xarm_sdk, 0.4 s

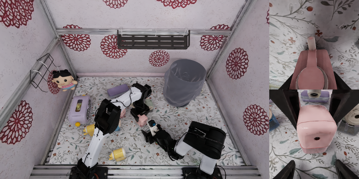R 256 -23 30, 75 52 -41, 57 -82 0, 73. L 316 21 59, -21 -10 -97, 58 -82 -4, 57. Camera -131 59 879, 65 0 -76, 0 -100 0
right.set_servo_cartesian([256.1, -22.5, 29.5, 179.9, -65.9, 35.1])
right.set_gripper_position(685)
left.set_servo_cartesian([315.6, 20.8, 59.3, -177.7, 13.2, 35.7])
left.set_gripper_position(538)

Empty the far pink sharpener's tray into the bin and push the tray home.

right.set_servo_cartesian([260.8, -17.4, 26.0, 179.3, -66.1, 36.2])
right.set_gripper_position(684)
left.set_servo_cartesian([320.1, 19.5, 53.0, -179.6, 14.1, 35.3])
left.set_gripper_position(438)
